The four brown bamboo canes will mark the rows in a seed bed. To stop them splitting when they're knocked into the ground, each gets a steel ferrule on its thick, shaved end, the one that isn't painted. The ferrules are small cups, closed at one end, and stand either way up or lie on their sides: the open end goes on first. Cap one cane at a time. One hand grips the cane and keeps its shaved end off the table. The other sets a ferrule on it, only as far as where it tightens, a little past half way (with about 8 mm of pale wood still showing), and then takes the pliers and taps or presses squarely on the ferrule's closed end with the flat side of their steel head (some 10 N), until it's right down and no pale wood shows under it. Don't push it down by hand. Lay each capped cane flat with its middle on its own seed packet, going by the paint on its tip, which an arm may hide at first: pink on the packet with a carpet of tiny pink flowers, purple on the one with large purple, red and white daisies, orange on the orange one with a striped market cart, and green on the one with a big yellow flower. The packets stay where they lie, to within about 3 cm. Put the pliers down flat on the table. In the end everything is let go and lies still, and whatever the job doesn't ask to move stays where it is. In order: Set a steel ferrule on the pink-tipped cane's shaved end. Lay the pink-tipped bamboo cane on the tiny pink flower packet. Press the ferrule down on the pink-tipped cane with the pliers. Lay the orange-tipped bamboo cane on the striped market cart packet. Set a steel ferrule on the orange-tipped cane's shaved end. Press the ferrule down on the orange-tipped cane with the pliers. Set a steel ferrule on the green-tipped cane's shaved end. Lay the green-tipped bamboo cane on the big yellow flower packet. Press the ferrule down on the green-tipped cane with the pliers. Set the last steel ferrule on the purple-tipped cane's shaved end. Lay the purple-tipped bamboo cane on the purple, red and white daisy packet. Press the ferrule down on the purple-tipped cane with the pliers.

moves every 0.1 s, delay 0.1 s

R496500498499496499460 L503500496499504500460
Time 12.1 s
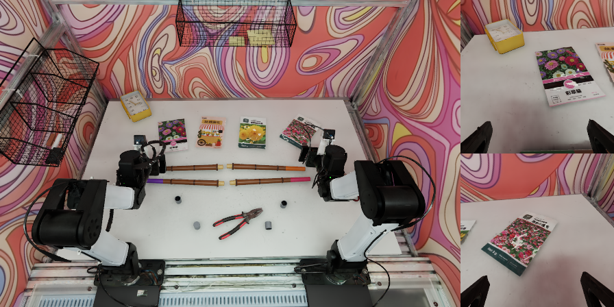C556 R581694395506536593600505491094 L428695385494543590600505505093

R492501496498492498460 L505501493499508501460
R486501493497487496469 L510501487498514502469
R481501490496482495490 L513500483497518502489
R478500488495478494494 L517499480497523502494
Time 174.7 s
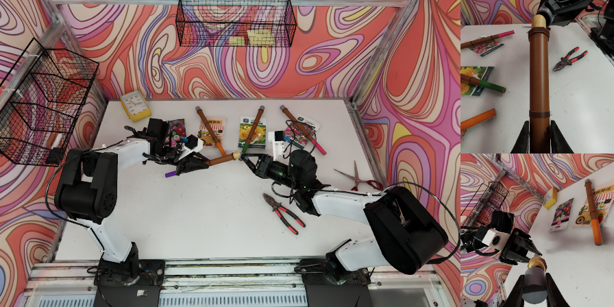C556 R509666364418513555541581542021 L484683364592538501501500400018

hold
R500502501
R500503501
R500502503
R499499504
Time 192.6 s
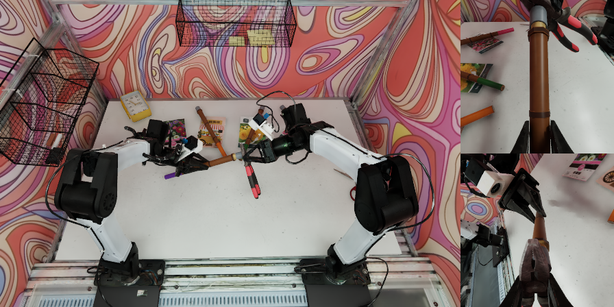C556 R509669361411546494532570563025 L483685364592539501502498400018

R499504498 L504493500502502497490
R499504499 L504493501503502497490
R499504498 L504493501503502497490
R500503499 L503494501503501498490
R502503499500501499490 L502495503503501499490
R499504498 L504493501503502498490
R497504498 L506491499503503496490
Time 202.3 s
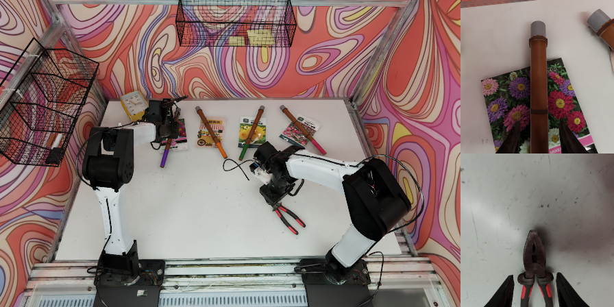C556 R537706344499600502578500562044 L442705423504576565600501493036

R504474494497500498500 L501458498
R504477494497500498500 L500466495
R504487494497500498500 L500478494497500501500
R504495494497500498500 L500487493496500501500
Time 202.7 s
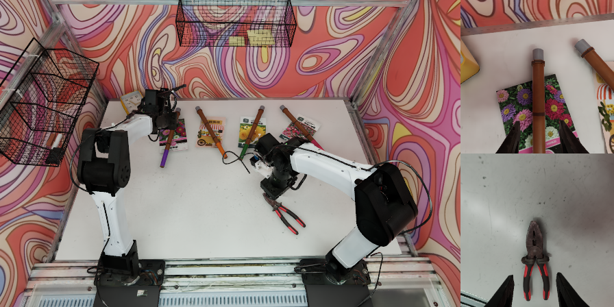C556 R537697344499600502578500562044 L442695424504575567600501493036

R504500495 L500492494497500501500
R502500498 L500492495
R501500499 L500492496
L501491497
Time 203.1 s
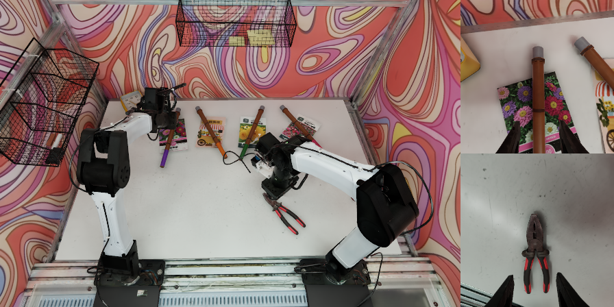C556 R538697343500600500578500562044 L442695423504576565600501492036

L501490498
L501490499
L501493500
hold
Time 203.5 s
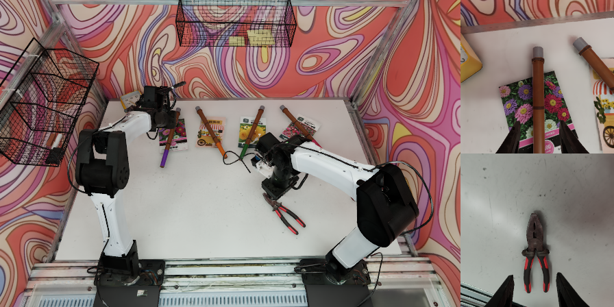C556 R538697343500600500578500562044 L442692423504576565600501492036

L500502500
L500503500
L500503500
L500503500
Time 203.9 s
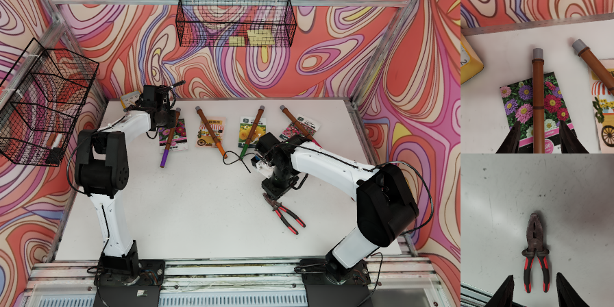C556 R538697343500600500578500562044 L442692423504576565600501492036

L500503500
L500503500
L500503500
L499503500
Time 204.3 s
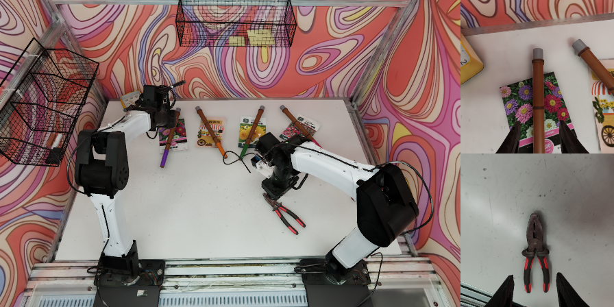C556 R538697343500600500578500562044 L442692423504576565600501492036

L499503500
L500502500
L500503500
L500502500
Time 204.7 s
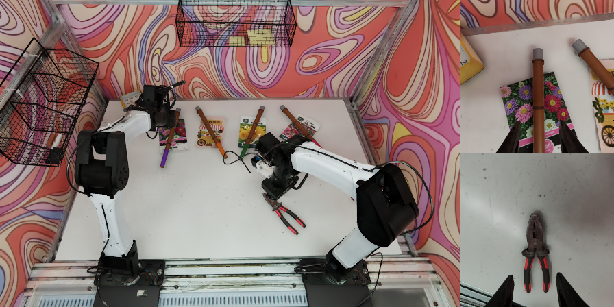C556 R538697343500600500578500562044 L442692423504576565600501492036

L500502500
L500502500
L500502500
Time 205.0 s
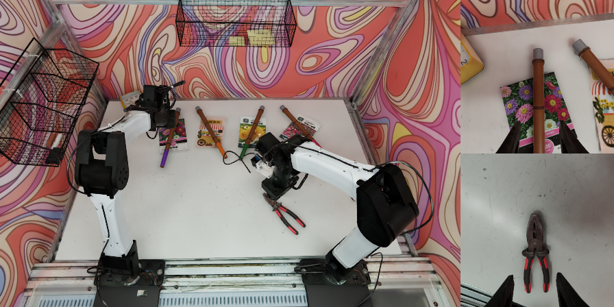C556 R538697343500600500578500562044 L442692423504576565600501493036

L500502500
L500502500
L500502500
L500502500
L500502500
L500503500
L500502500
L500503500
L500503499
L500503500
done
